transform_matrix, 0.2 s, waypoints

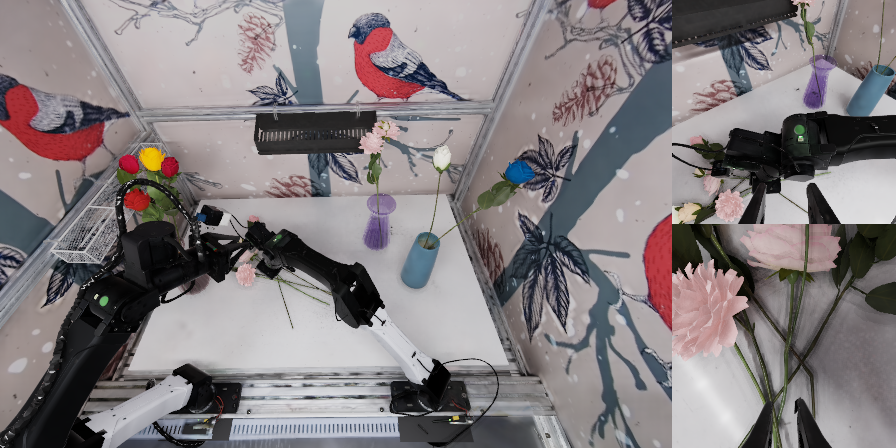R 372 158 63, 29 30 -91, 84 -54 9, 19. L 248 154 369, 73 -54 -43, -60 -80 -1, 30. Camera -120 -74 871, 64 1 -77, -1 -100 -2
right matrix: 0.462 0.838 0.289 0.372 0.790 -0.537 0.295 0.158 0.403 0.092 -0.911 0.063; gripper: 0.019
left matrix: 0.338 -0.600 0.725 0.248 -0.262 -0.800 -0.540 0.154 0.904 -0.008 -0.428 0.369; gripper: 0.030

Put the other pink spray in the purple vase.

right matrix: 0.469 0.834 0.292 0.381 0.786 -0.545 0.293 0.166 0.403 0.092 -0.910 0.038
left matrix: 0.340 -0.600 0.725 0.248 -0.263 -0.800 -0.539 0.154 0.903 -0.007 -0.430 0.369
